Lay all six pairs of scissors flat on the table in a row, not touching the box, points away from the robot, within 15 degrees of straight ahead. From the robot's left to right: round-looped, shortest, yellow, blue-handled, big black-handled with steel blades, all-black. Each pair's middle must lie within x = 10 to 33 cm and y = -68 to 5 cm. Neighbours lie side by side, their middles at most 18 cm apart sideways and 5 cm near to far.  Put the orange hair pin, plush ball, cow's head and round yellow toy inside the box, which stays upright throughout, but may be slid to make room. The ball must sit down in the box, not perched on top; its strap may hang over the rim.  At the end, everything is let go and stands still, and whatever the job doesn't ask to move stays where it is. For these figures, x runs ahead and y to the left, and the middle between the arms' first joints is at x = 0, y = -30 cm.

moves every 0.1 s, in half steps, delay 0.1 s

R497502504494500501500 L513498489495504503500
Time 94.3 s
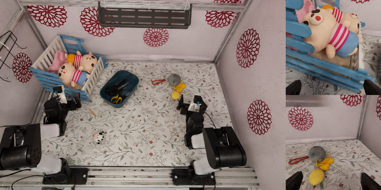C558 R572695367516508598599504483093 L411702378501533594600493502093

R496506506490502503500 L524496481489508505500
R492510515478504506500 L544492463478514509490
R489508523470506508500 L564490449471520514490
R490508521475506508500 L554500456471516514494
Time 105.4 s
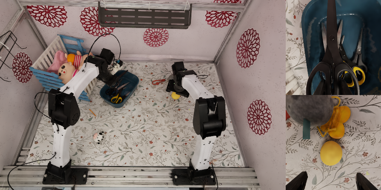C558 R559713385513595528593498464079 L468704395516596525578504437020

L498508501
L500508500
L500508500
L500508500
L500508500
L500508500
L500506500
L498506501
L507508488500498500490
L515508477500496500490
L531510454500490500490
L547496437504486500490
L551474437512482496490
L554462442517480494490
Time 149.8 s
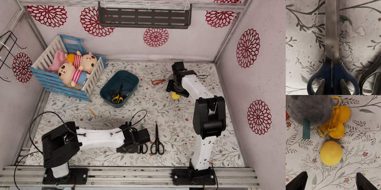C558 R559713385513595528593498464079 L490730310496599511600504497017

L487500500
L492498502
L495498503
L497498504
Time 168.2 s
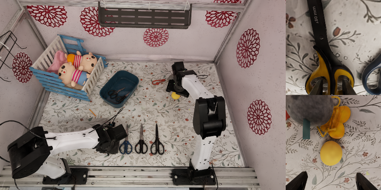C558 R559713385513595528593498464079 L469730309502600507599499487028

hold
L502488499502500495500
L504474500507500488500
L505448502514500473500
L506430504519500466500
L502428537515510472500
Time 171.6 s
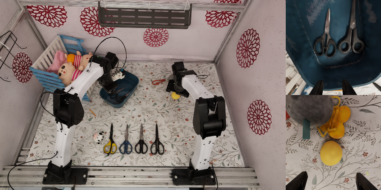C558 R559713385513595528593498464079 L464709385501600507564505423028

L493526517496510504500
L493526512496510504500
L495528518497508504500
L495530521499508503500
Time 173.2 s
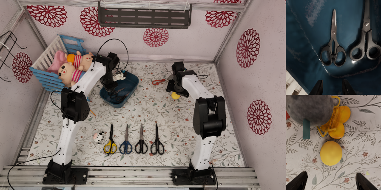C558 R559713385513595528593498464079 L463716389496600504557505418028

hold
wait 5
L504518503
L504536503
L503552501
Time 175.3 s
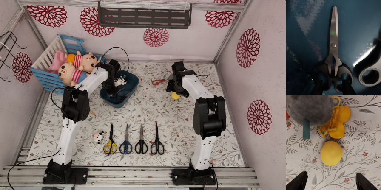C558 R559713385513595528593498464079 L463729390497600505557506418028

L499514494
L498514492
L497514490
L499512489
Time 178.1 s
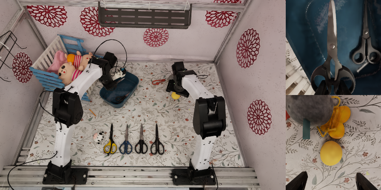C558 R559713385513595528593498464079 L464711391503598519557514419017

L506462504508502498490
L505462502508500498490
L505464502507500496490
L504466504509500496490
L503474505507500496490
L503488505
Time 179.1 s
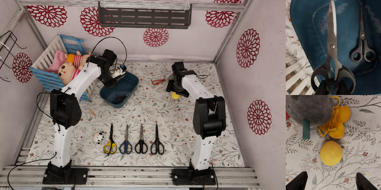C558 R559713385513595528593498464079 L465705392504597523557517419017

L500512500
L500510500
L500510500
L500510500
L500510500
L500510500
L500510500
L500508500
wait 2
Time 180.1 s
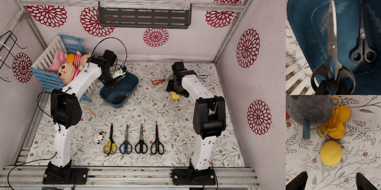C558 R559713385513595528593498464079 L465706392504597522557516419017

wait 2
L496500491500496500490
L492502484498494501490
L483504457496484500490
L475494436496474497490
L468478422500466496490
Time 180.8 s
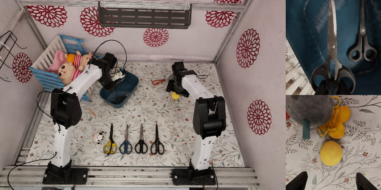C558 R559713385513595528593498464079 L462712385501599515561511421017

L469460424505464493490
L475460436508464494490
L474472435506464495490
L472484429502462495490
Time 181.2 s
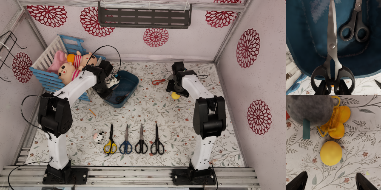C558 R559713385513595528593498464079 L458710373500599514573509433017

L469488428500464496490
L468484426502462495490
L468482426503462496490
L471484427503464496490
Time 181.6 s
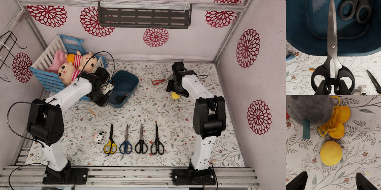C558 R559713385513595528593498464079 L453710361499599510584506446017

L470486426501462497490
L467492420498462496490
L466494423498462496490
L466496421496462497490
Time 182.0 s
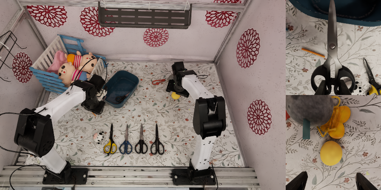C558 R559713385513595528593498464079 L448710350498600508592505462017

L466498417496460497490
L469500424495464498490
L468504418492460497490
L469508415491456495490
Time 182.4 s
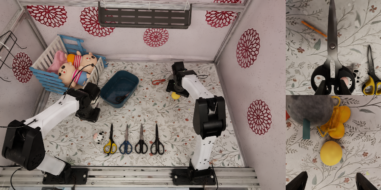C558 R559713385513595528593498464079 L444711340498600506598503479017

L473510426492464497490
L473516426495476498490
L471524427497484499490
L467532420497490499490
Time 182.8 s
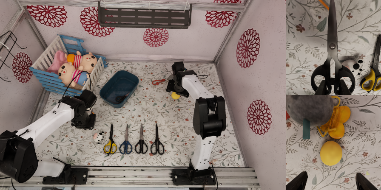C558 R559713385513595528593498464079 L439714329498600502600502493017

L471540427499492498490
L478544442
L482546451
L489536463
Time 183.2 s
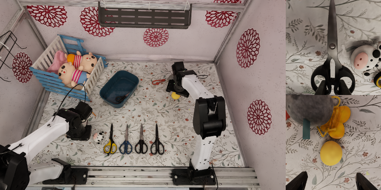C558 R559713385513595528593498464079 L435721318497600500600503496017

L492530475
L496528482
L494528483
L495524485
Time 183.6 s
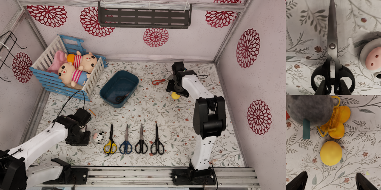C558 R559713385513595528593498464079 L434726315498600500600502496017

L496514488
L498514492
L498516492
L497520490
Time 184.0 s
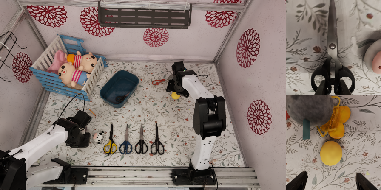C558 R559713385513595528593498464079 L433728314498600502600502496017

L496520488
L497516490
L498512492
L498508492
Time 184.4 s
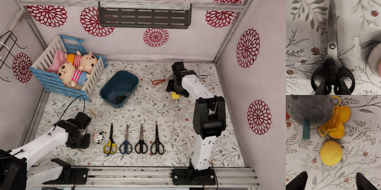C558 R559713385513595528593498464079 L433730314499600502600501497017

L497506490
L496506488
L496506488
L496504491
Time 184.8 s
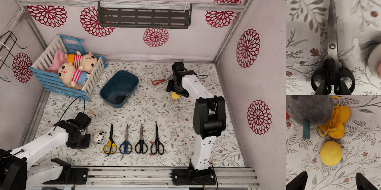C558 R559713385513595528593498464079 L433730313499600502600501496017

L498502496
hold
hold
hold
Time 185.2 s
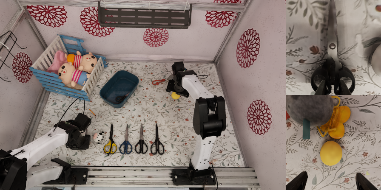C558 R559713385513595528593498464079 L433731313499600502600501496017

hold
L500500500500500500514
L500500500500500500514
L500500500500500500513
hold
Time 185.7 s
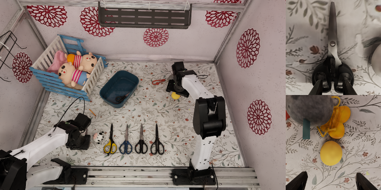C558 R559713385513595528593498464079 L433730313499600502600501496030

hold
hold
L500494500505500497500
L501490502511500495500
L502480504524500490500
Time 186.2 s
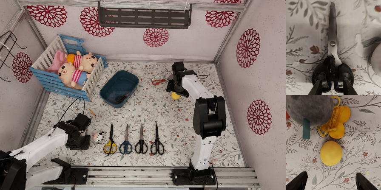C558 R559713385513595528593498464079 L433730313500600505600500496030

L502472504533500486500
L503466505539500483500
L501464506540500482500
L500466504539500483500
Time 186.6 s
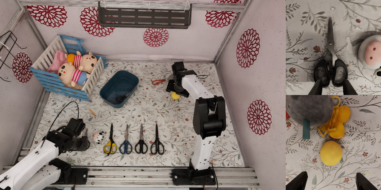C558 R559713385513595528593498464079 L434723315510596527599491496030

L500470500539500483500
L503470505539500483500
L504474507539500483500
L519474529522508491500
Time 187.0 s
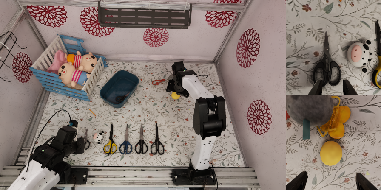C558 R559713385513595528593498464079 L435717316520585549598482492030

L532472551509516500500
L540470563502520504500
L552452583505524502500
L562438599514526497500
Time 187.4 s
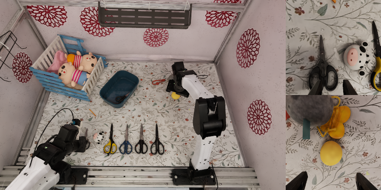C558 R559713385513595528593498464079 L438718319521588542598484487030

L566440606513528498500
L550452583514522497500
L548454579513522498500
L549454581511524499500
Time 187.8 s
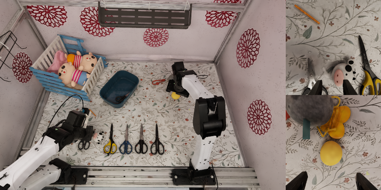C558 R559713385513595528593498464079 L445715329523589539596485477030

L558452594508526503500
L546464575507522501500
L545466569507522501500
L547462573505524502500
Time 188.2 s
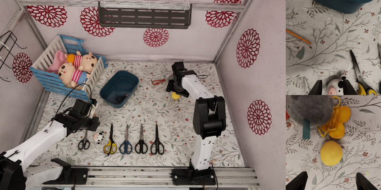C558 R559713385513595528593498464079 L451711339524590535594487469030

L557462588502528504500
L541472565502522504500
L539478557500524504500
L541482556496526506500
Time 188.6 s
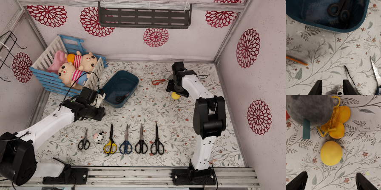C558 R559713385513595528593498464079 L458708350526591532591488461030

L551480571494528505500
L557484575494528505500
L555488571493530508500
L549492558495528507500
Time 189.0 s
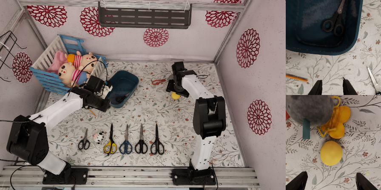C558 R559713385513595528593498464079 L465705362526593526587489452030

L546496558493528508500
L546500558490530507500
L539500548492526506500
L541510547490528507500
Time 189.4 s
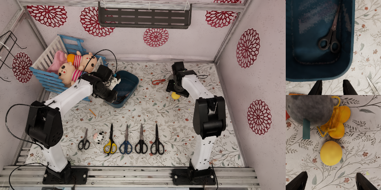C558 R559713385513595528593498464079 L473705373526594521581491443030

L538516541488528508500
L533514535490524507500
L529524528490522507500
L522528518489522505500
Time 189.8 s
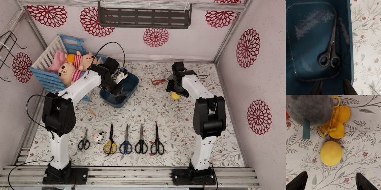C558 R559713385513595528593498464079 L477707380524596515576491436030

L525526523491520504500
L524528522493518504500
L516520510493514504500
L513520505495514503500
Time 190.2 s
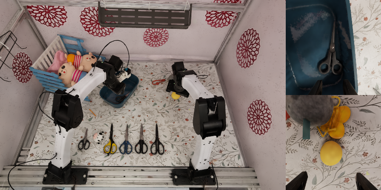C558 R559713385513595528593498464079 L480710384523597511572491431030

L513518503496512500500
L512522507496512500500
L513524509496512500500
L514524511496512500500
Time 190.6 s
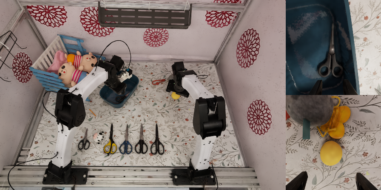C558 R559713385513595528593498464079 L481712385522597509570491429030

L513524509496512502500
L512520505496510500500
L510516502497508499500
L509512500497506499500
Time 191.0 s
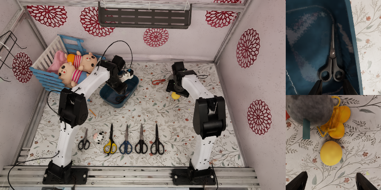C558 R559713385513595528593498464079 L482714386522597508568490428030

L507510501497506499500
L507510501497506499500
L507510501497506499500
L507508501
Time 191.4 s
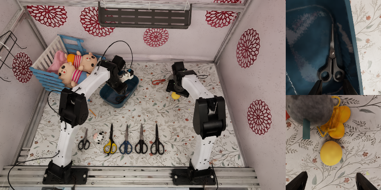C558 R559713385513595528593498464079 L482714386522597507568490427030

L506506499
L504500500
hold
hold
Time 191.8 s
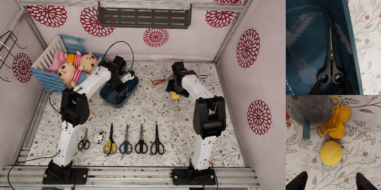C558 R559713385513595528593498464079 L483715386522597506566489426030

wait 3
L500520500
L502540499
L501556497
L502558499
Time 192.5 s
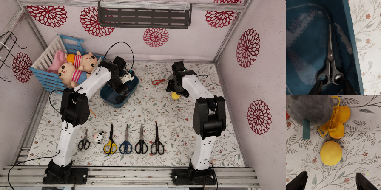C558 R559713385513595528593498464079 L482719385522598504566488426030

L504548504
L505532506
L504528504
L504528503
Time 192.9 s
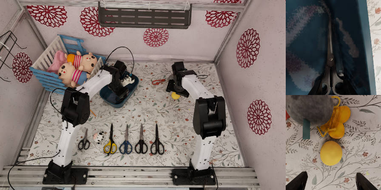C558 R559713385513595528593498464079 L483723385522597505566489426030

L502530499
L501534497
L501534497
L502532499
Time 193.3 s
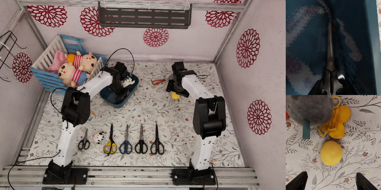C558 R559713385513595528593498464079 L483726385522597505566489426030

L500528500
L500522500
L499518498
L498514496
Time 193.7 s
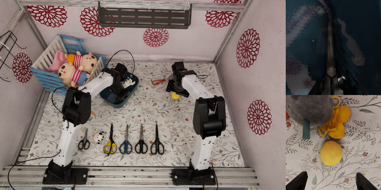C558 R559713385513595528593498464079 L484728385523597505566489426030

L496512497
L496514496
L497514495
L496510496
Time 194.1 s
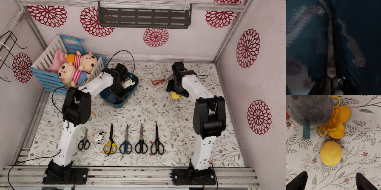C558 R559713385513595528593498464079 L484729385523597505566489426030

L497504499
L497504499
L499504498501500502469
L499504498501500502469
